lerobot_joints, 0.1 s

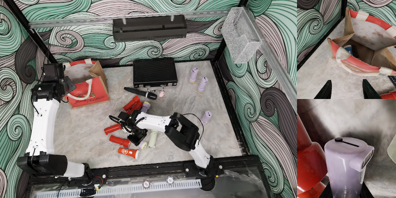R joints 58 121 86 -59 -12 8, 168 33 18, -20 6 -98, 74 -64 -19, 35. L joints 1 87 97 -62 -16 -30, 380 358 302, 60 29 -75, 55 -82 13, 46. Camera -111 -27 979, 50 -2 -87, -7 -100 -2
{"right_j1.pos": 57.7, "right_j2.pos": 121.1, "right_j3.pos": 86.2, "right_j4.pos": -59.0, "right_j5.pos": -12.2, "right_j6.pos": 8.1, "right_grip.pos": 37, "left_j1.pos": 0.7, "left_j2.pos": 86.8, "left_j3.pos": 96.5, "left_j4.pos": -61.5, "left_j5.pos": -16.4, "left_j6.pos": -30.2, "left_grip.pos": 50}

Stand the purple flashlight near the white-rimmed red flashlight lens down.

{"right_j1.pos": 56.7, "right_j2.pos": 121.1, "right_j3.pos": 90.8, "right_j4.pos": -63.5, "right_j5.pos": -12.2, "right_j6.pos": 7.1, "right_grip.pos": 26, "left_j1.pos": 0.7, "left_j2.pos": 86.8, "left_j3.pos": 96.5, "left_j4.pos": -61.5, "left_j5.pos": -16.4, "left_j6.pos": -30.2, "left_grip.pos": 49}
